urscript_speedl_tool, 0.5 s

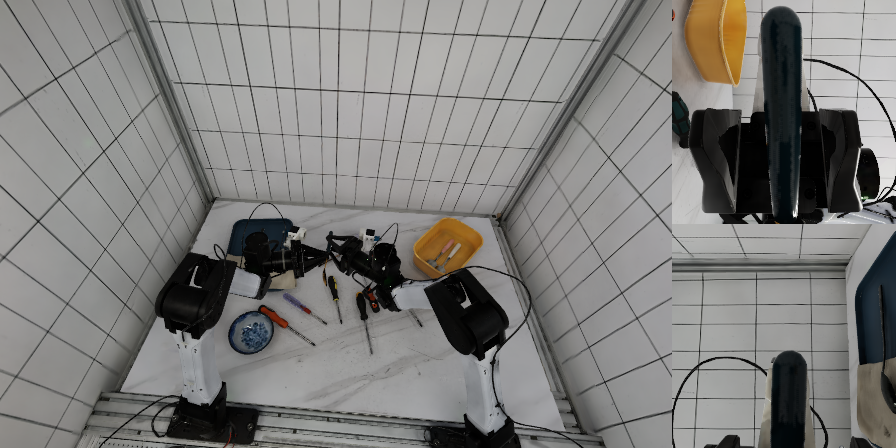R -5 696 545, -80 2 60, 1 100 -2, 50. L -23 692 501, 99 1 16, 0 -100 2, 5. Camera 857, 1 74 67, 100 -2 0

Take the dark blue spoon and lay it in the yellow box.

speedl(in_tool([0.000, 0.000, 0.000, 0.00, 0.00, 0.00]), a=5) # right
rq_move(118) # right
speedl(in_tool([-0.010, -0.002, 0.024, 0.00, 0.00, 0.00]), a=5) # left
rq_move(255) # left
